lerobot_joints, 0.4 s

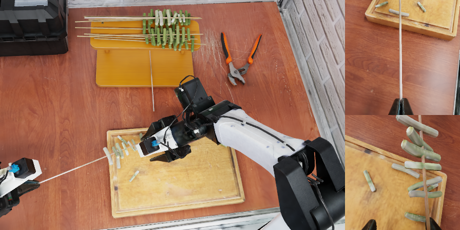R joints 29 98 57 -30 -42 -84, 253 -42 79, -11 70 -71, 89 38 24, 50. L joints 16 53 31 -61 45 81, 161 226 105, 26 -65 -71, -93 -38 1, 1. Camera -4 -5 872, 40 -11 -91, -5 -99 10
{"right_j1.pos": 28.7, "right_j2.pos": 98.3, "right_j3.pos": 57.0, "right_j4.pos": -30.4, "right_j5.pos": -41.5, "right_j6.pos": -84.2, "right_grip.pos": 57, "left_j1.pos": 16.3, "left_j2.pos": 53.1, "left_j3.pos": 30.7, "left_j4.pos": -61.3, "left_j5.pos": 44.7, "left_j6.pos": 81.2, "left_grip.pos": 1}

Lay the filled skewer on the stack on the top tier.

{"right_j1.pos": 25.9, "right_j2.pos": 96.2, "right_j3.pos": 49.2, "right_j4.pos": -11.1, "right_j5.pos": -53.1, "right_j6.pos": -87.6, "right_grip.pos": 57, "left_j1.pos": 16.3, "left_j2.pos": 53.1, "left_j3.pos": 30.7, "left_j4.pos": -61.3, "left_j5.pos": 44.7, "left_j6.pos": 81.2, "left_grip.pos": 0}
